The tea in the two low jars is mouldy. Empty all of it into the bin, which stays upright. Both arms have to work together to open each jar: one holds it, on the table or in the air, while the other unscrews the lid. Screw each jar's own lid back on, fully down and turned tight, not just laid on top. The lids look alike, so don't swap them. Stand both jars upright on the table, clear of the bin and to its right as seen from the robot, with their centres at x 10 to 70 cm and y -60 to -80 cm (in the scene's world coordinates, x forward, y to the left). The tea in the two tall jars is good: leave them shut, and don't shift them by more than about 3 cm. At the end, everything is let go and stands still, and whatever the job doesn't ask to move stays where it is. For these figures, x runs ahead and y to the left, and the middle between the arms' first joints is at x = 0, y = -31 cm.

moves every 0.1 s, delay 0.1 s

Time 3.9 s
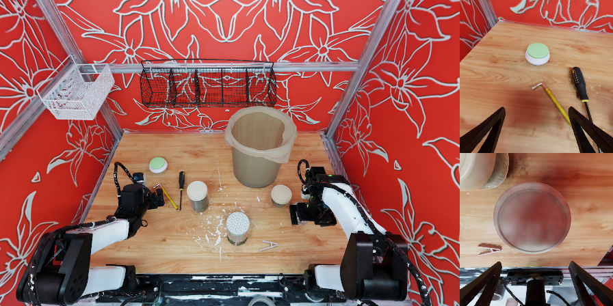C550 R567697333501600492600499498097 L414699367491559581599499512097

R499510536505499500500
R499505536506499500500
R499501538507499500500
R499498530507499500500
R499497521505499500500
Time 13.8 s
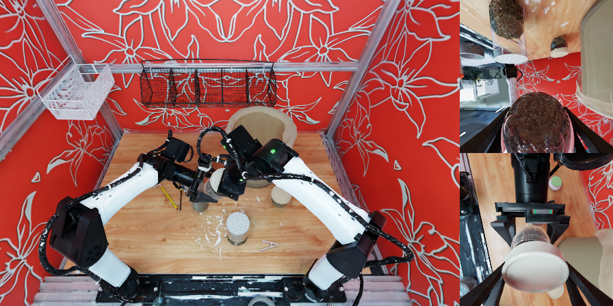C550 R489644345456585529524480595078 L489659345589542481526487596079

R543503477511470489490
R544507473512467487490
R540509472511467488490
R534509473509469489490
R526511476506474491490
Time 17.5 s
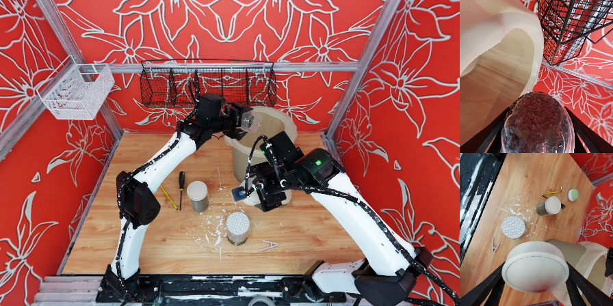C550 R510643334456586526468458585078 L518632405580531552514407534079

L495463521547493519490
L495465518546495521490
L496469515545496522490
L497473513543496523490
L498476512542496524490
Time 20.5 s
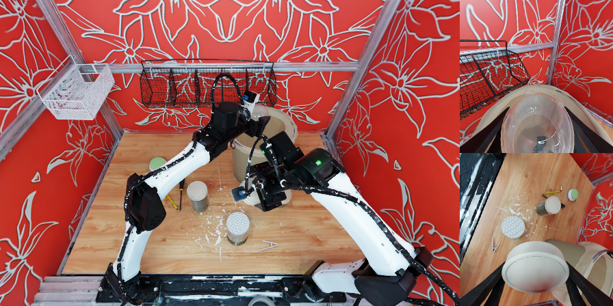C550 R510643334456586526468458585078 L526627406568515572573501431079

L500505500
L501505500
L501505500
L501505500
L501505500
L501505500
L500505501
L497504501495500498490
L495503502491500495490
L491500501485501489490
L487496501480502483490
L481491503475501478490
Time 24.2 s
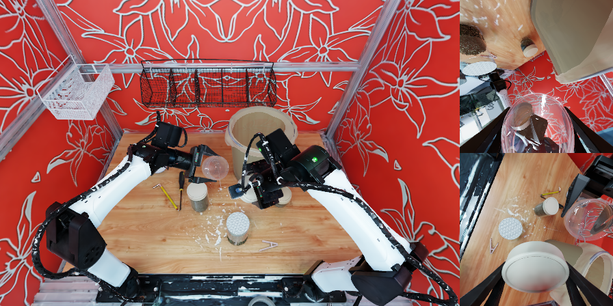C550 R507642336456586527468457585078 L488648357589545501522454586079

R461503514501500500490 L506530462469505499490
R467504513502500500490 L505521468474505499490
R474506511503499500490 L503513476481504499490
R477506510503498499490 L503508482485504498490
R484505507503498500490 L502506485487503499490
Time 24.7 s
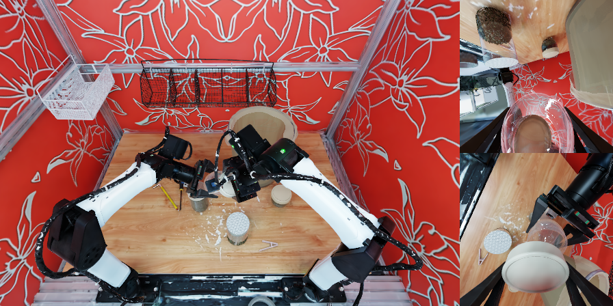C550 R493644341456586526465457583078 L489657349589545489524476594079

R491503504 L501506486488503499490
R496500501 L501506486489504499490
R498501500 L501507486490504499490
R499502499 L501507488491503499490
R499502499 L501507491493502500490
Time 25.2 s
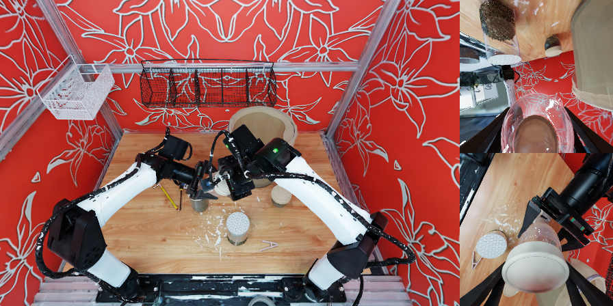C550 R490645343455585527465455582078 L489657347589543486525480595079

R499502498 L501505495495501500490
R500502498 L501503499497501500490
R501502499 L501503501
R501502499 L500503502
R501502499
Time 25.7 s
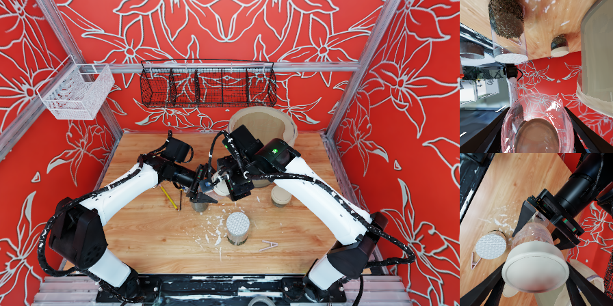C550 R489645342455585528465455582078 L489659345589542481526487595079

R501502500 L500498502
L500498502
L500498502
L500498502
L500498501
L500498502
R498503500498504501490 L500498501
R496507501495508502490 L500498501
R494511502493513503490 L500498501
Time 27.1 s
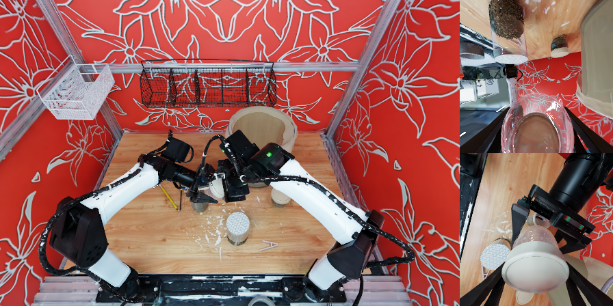C550 R487650343456586527483463591078 L490659345589542481527487595079

R492513505488521506490
R492513505488522506490
R493511504487522506490
R494511504487523506490
R494510503486523506490 L501498499
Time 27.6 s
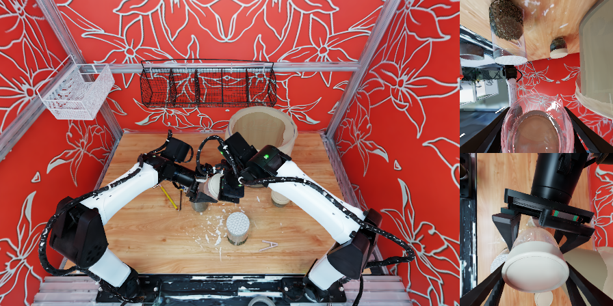C550 R486651345456586527508474596078 L489659345589543482526486596079

R495510502486523506490 L501498499
R495508502486523506490 L501498499
R496507502486523506490 L501498499
R497506501485526506490
R497506501483528507490
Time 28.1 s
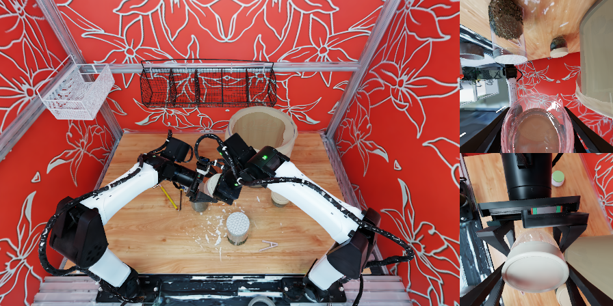C550 R486652346456586526535490593078 L489659345589542482526486596079

R498505501478537510490
R498504501473545513490
R498504501468555516490
R498503501464563518490
R498503501461567519490
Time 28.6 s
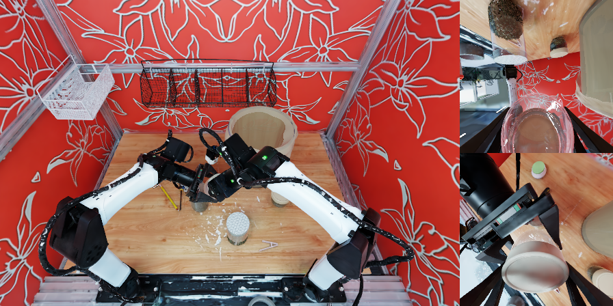C550 R486652346455586525569515571078 L489659345589542482526486595079

R498502501460570520490
R498502501464564518490
R498501501467557516490
R498501501474546513490
R498500502479537510490
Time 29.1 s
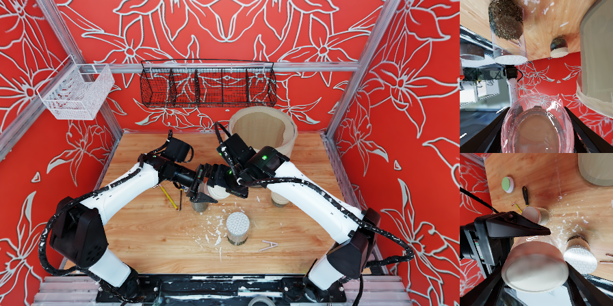C550 R488653346454586523586550487078 L489659345589542481527486595079

R498500502484528507490
R498500502488521505490
R498501502492514503490
R498501504494512503490 L500500502
R498501505494512503490 L500500503
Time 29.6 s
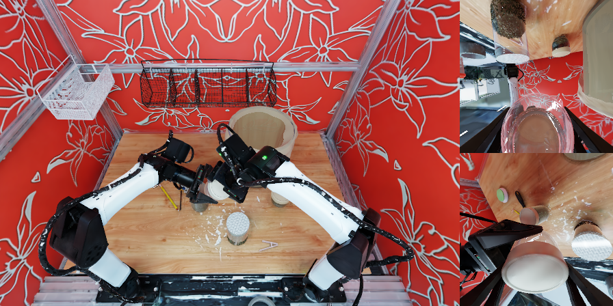C550 R489653345453586522577551463078 L489659344589542480528487595079

R498501505494512503490 L500500503
R498501505494512503490 L500500504
R498501505494512503490 L500500503
R498501504494511503490 L501500503
R497501504494511503490 L501500503
R497501504495511503490 L500500503
R496501504495511503490 L500500503
R497502504495510503490 L500501503
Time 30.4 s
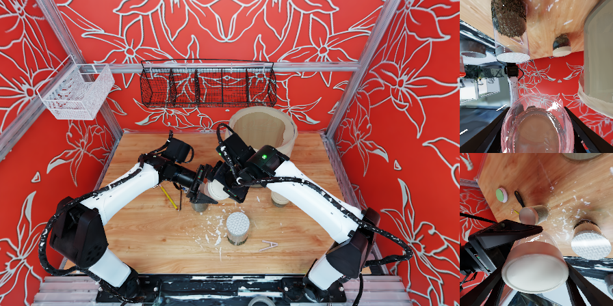C550 R489653345454586521577551462078 L490658344589541480528488595079

R497501504495510503490 L501501503
R496501503496510504490 L500501503
R496502503496510504490 L500501503
R497500503498505503490 L500501504503499501490
R498499503500501501490 L500501503503499500490
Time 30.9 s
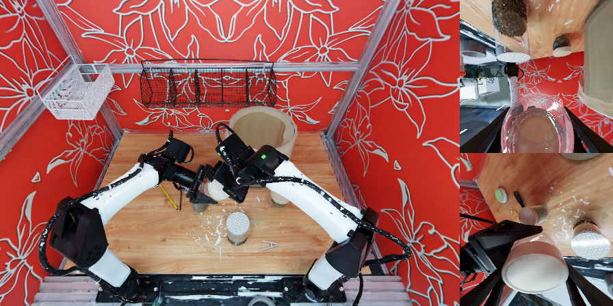C550 R489653345455586522577550461078 L490658344589541479528488595079

R498499503 L500501503503499501519
R498499502 L500501503502499501519
R498499501 L499502500501500501515
R500492498504494501490 L496507493495501503500
R508480493505491501490 L495508490493501504500
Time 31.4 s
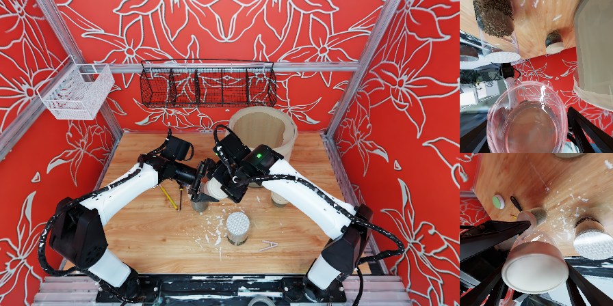C550 R489656347457588522573548451078 L491657347590540484526479594096

R515472490506490501490 L496508490493501504500
R527463487507489500490 L496507490493501504500
R538456486508489500490 L496506492494501503500
R554467494509489498490 L496506493495500503500
R565482503509488495490 L498505495496500502500
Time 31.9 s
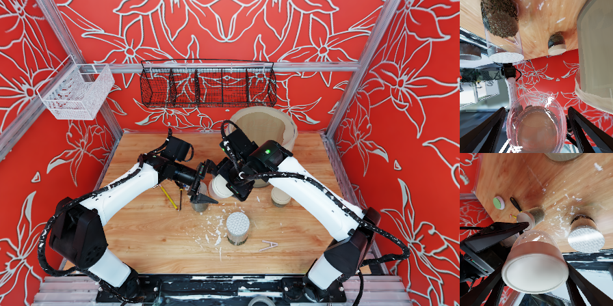C550 R494651346456587521571548449078 L490657346589541483526483595096

R574503507509487492490 L499503497
R577520507507485489490 L499502498
R575527506505483486490
R572524508506481486490
R569522512506478485490
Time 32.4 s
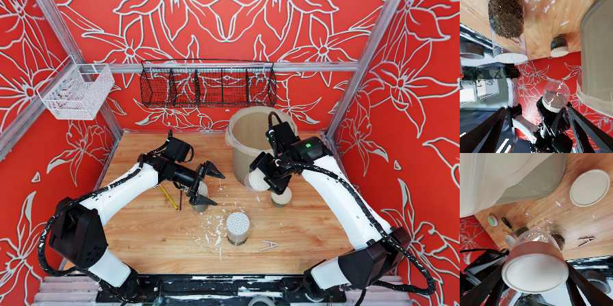C550 R525655354465591525572542445078 L490658345589542481526486595096

R568522513504477483490
R567523516500475481490
R567528518495474479490
R570528518492473478490
R572523516491472479490
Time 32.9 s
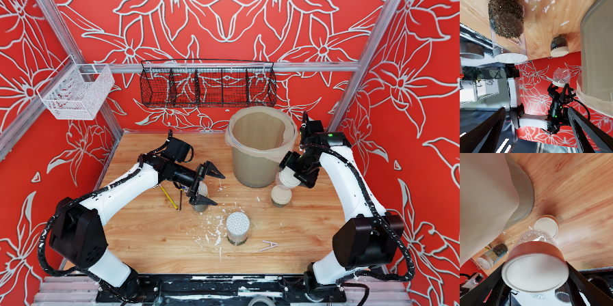C550 R554667364480596518582526449078 L490658345589542481526486595096

R570521509490472482490
R566521503488473485490
R553525495488475488490
R541527492488478491490
R524530490491482495490
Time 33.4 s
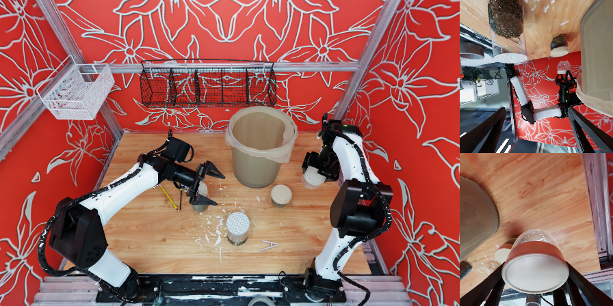C550 R581679372496600504590505457078 L490658345589542482526486595096

R515535491494485497490
R506539489495488499490
R502539489496490499490
R502530492498492499490
R502521494499493499490
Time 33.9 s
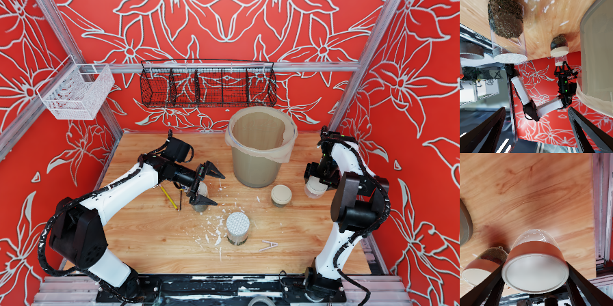C550 R586694370499600497592500460078 L490658345589542482526486595096

R502515495499494499490
R502515494499494499490
R501511491497493500490
R500507489496492500490
R500503489496491500490
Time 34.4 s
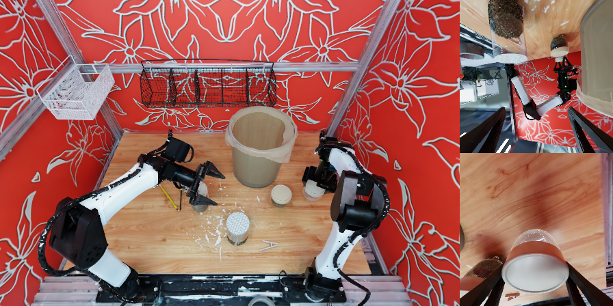C550 R586700372499600500590501457078 L490658345589542482526486595096

R500501489496491500490
R500501487496490500490
R500501487495490500490
R500500487496491500490
R500498490497491500490
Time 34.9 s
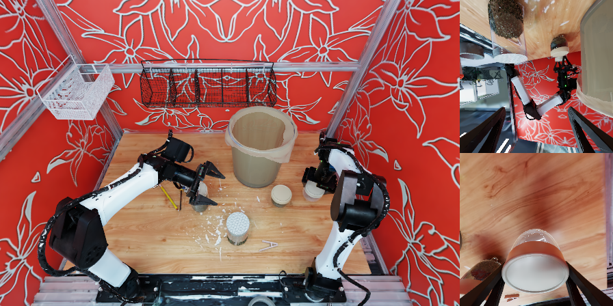C550 R586701371499600499590500457078 L490658345589542482526486595096

R500498493498493500490
R499498494498494500490
R499498495499497500490
R499498497
R499498497
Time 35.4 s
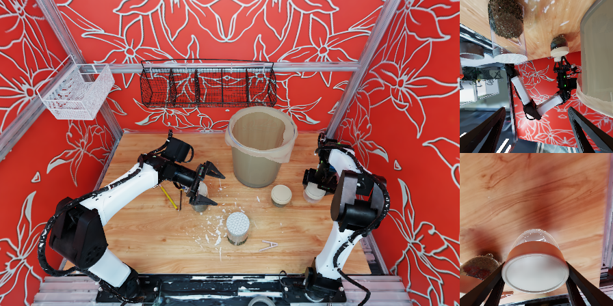C550 R586701369500600497593499464078 L490658345589542482526486595096

R499498499
R500498500
R500498501
R500498502
R500498502
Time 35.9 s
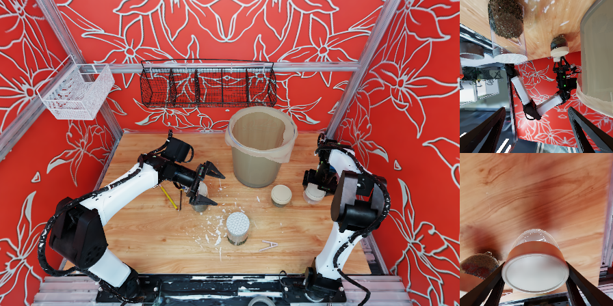C550 R586701368500600496593499464078 L490658345589542482526486595096

R500498502
R500498502
R500498502
R500498502
R500499502
R500499502
R500500502
hold
R500500502500500500521
R500501502501500500521
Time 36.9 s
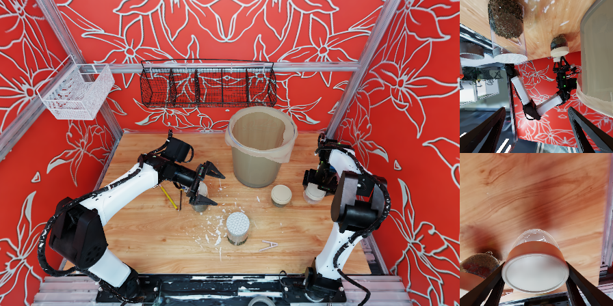C550 R586701368500600496593499464079 L490658345589542482526486595096

R500501502501500500516
R500502502
R500491502
R500479502
R494464498500500498500
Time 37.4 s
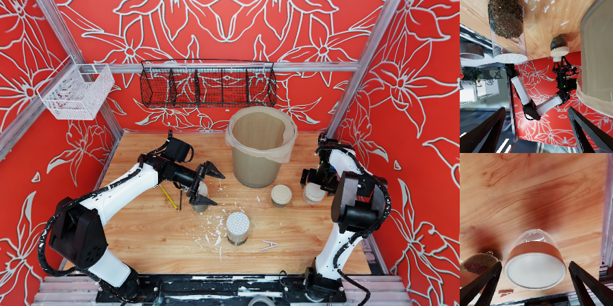C550 R586700369500600497593499463097 L490658345589542482526486595096

R487453493501500496500
R469458475503501489500
R452466462505502484500
R439481455511505481500
R438492457517508479500
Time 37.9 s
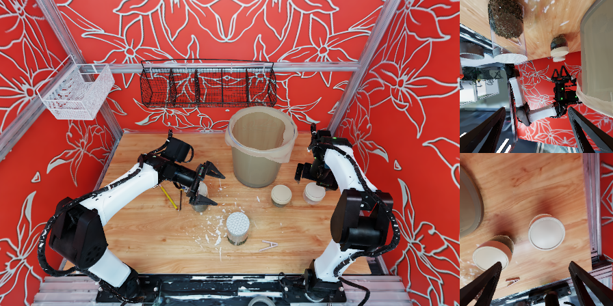C550 R574683363510599507593493465097 L490658345589542482526486595096

R442499470525512483500
R443499483532514487500
R453503495534515494500
R461506501533515499500
R482513511525514501500
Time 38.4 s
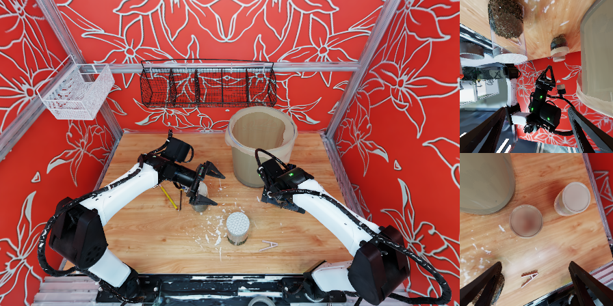C550 R547681348525591534592489462097 L490658345589542482526486595096

R496516518518511501500
R502511519512508501500
R502505515508505499500
R502501511506503499500
R503502508504502498500
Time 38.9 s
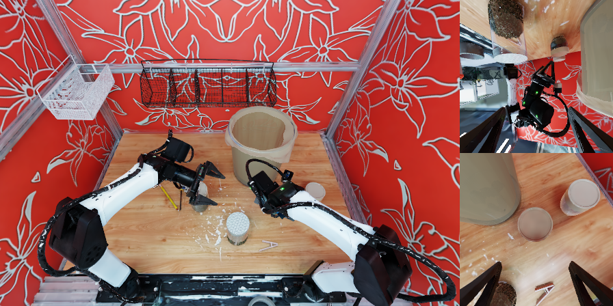C550 R543684350525585546588499453097 L490658345589542482526486595096

R503503506502502497500
R504503504502502497500
R504504503501501497500
R503504502500501497500
R502504501
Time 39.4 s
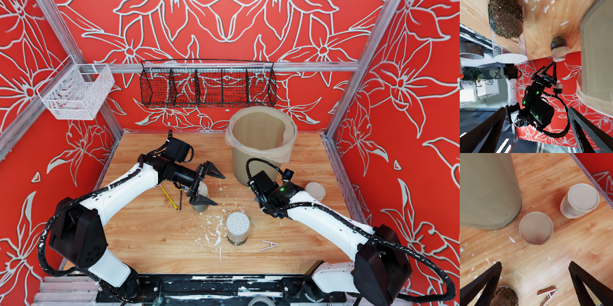C550 R544684352527583549587500451097 L490658345589542482526486595096

R500503500
hold
hold
hold
R500509503
R502518507
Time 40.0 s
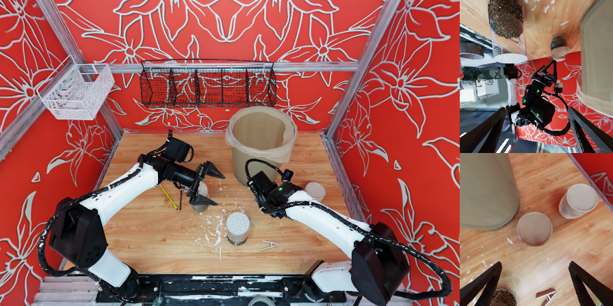C550 R544685352529583548587499451097 L490658345589542482526486595096

R505529511
R506535514
R505528518
R503519521501497502500
R498508517502497503500
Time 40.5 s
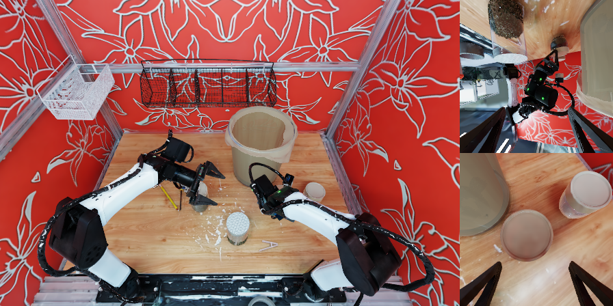C550 R549696355532583546585495448097 L490658345589542482526486595096

R495503511501496503500
R494502504500496503500
R495503501499496502500
R496503499498497502500
R496503499498497502500
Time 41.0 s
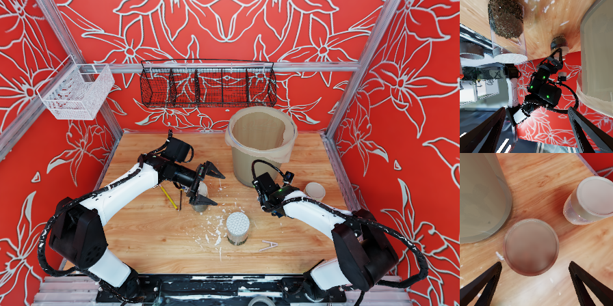C550 R549697359531582548586498449097 L490658345589542482526486595096

R497502499498498502500
R498501499
hold
hold
hold
